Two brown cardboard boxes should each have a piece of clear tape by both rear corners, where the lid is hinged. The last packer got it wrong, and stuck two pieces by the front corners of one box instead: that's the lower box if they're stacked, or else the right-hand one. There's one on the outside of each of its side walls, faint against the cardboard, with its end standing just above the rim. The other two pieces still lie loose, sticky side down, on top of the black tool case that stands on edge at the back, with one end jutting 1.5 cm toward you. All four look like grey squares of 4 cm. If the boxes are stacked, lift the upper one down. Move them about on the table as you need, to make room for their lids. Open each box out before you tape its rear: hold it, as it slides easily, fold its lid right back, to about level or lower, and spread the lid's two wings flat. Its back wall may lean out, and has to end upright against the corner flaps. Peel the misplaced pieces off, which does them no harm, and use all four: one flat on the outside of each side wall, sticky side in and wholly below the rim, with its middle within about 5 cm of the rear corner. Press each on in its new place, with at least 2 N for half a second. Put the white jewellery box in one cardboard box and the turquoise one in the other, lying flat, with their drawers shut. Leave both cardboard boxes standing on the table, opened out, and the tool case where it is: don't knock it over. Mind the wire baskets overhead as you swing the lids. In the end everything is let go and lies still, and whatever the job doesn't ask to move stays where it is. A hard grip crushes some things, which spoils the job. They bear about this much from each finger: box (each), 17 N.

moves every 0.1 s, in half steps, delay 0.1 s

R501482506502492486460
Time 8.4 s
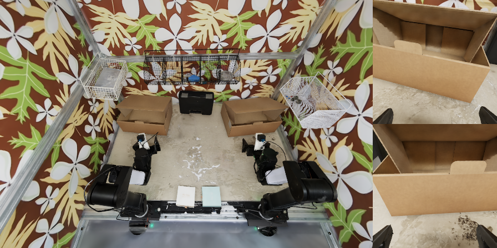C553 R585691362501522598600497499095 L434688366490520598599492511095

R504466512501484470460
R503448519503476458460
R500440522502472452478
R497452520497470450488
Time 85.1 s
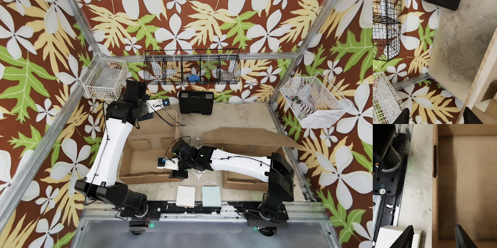C553 R470678312435576499498500600058 L447628373497569572519571432050

R529448512490502507526 L498500418490506494500
R530448514485504514516 L505514412485508492500
R536450522480506519500 L514536412475512490500
R543452527478510523500 L516554409468514490500
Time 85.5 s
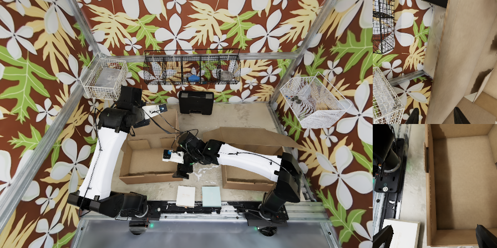C553 R476671317431572498503506600094 L445629362499573569520568429040

R549454531474512524500 L521560404464516487500
R547456526472510525500 L524562402463518485500
R541458524472508525500 L525562404464518482500
R534456532472508528500 L525564404462518483500
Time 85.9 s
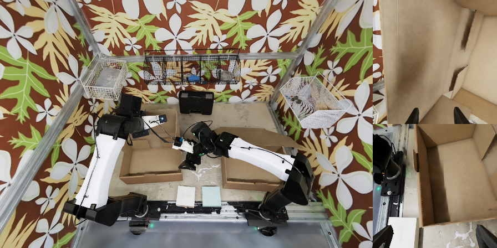C553 R484665324425566497511516598094 L446636352505581559519557420040

R529454535473508530500 L527564403461520482500
R524454535474508529500 L526560406464520482500
R517454543474508529500 L525560404461520482500
R512450550474508529500 L524560402461520482500
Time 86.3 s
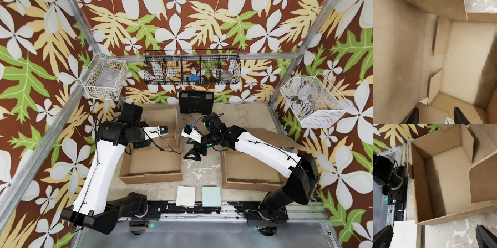C553 R490660332418557496517530594094 L449645341513589544517542411040

R506450555475506531500 L522558403462520483500
R496450567475508531500 L523558401462520483500
R490456573474508529500 L523556401463520481500
R486458574473508527500 L524554402463520481500
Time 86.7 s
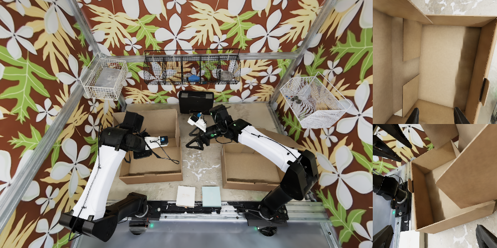C553 R493654344411545497520545587094 L451656329522594527513524404040

R488456578474508529500 L525556404463518481500
R491454579474508529500 L528556409466518482500
R493456575476508528500 L528554414467518483500
R493466553484504522500 L524534432474516484500
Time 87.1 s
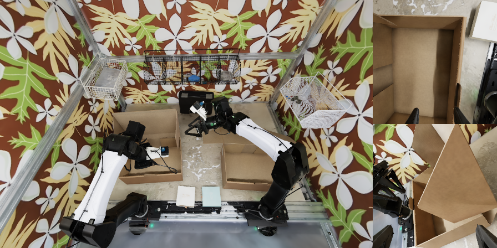C553 R492649355406535499520556580094 L452665320527595513510511401040

R492470542487502518500 L526532449482512487500
R492472538489502517500 L526532460487510488500
R492474542490502516500 L527536466490510489500
R496480540491502513500 L525528474493506490500
